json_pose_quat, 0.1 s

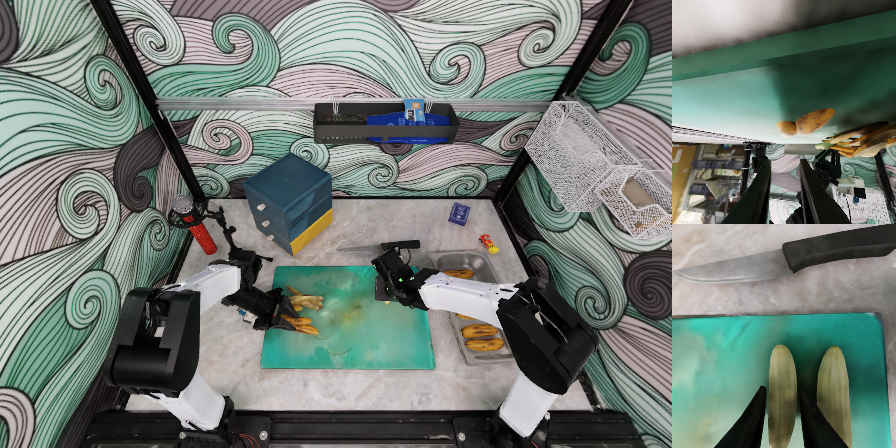R 353 -92 30, 51 5 -86, -1 -100 -6, 35. L 238 172 56, -12 -67 -73, 98 -18 -1, 28. Camera -58 58 799, 65 0 -76, 0 -100 0
{"right": {"position": [0.353, -0.092, 0.030], "rotation": [0.027, -0.964, 0.013, -0.264], "gripper": 0.035}, "left": {"position": [0.238, 0.172, 0.056], "rotation": [0.233, 0.712, 0.598, -0.283], "gripper": 0.028}}

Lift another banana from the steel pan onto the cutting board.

{"right": {"position": [0.352, -0.093, 0.046], "rotation": [0.025, -0.964, 0.004, -0.264], "gripper": 0.034}, "left": {"position": [0.238, 0.175, 0.076], "rotation": [0.234, 0.713, 0.597, -0.283], "gripper": 0.029}}
